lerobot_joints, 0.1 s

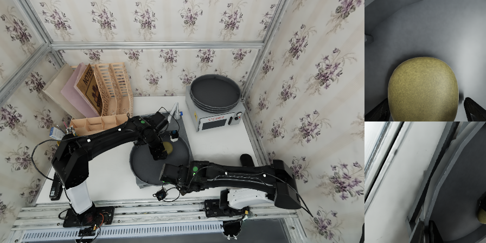R joints 73 68 48 -53 16 -50, 106 -84 111, 35 21 -91, 77 49 41, 5. L joints -48 107 85 -53 8 24, 260 -11 104, 8 -27 -96, -95 -30 0, 86. Camera -151 -71 844, 62 -6 -78, -7 -100 2
{"right_j1.pos": 73.4, "right_j2.pos": 67.8, "right_j3.pos": 47.6, "right_j4.pos": -52.6, "right_j5.pos": 15.8, "right_j6.pos": -50.2, "right_grip.pos": 5, "left_j1.pos": -47.6, "left_j2.pos": 107.3, "left_j3.pos": 85.3, "left_j4.pos": -53.5, "left_j5.pos": 7.8, "left_j6.pos": 24.1, "left_grip.pos": 99}

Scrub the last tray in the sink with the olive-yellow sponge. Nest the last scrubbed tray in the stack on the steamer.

{"right_j1.pos": 73.4, "right_j2.pos": 67.8, "right_j3.pos": 47.6, "right_j4.pos": -52.6, "right_j5.pos": 15.8, "right_j6.pos": -50.2, "right_grip.pos": 0, "left_j1.pos": -47.6, "left_j2.pos": 107.2, "left_j3.pos": 85.6, "left_j4.pos": -52.3, "left_j5.pos": 7.7, "left_j6.pos": 24.1, "left_grip.pos": 100}
